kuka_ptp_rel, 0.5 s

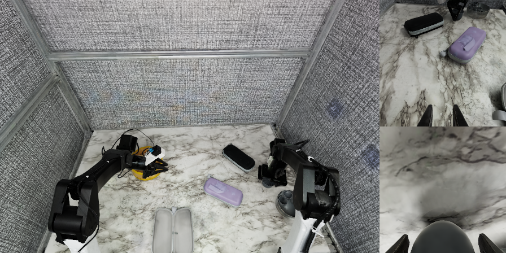R joints -13 116 81 -57 -1 7, 354 -383 22, -2 1 -100, -34 -94 -1, 74. L joints -8 110 78 -34 60 62, 387 100 142, 7 -89 -45, -100 -9 2, 21. Camera -64 19 864, 69 -4 -72, -5 -100 1

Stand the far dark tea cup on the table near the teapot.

R: PTP_REL {A1 -0.76, A2 -3.84, A3 7.64, A4 -11.33, A5 0.06, A6 -0.73}
R: GRIP(74.5)
L: GRIP(22.3)
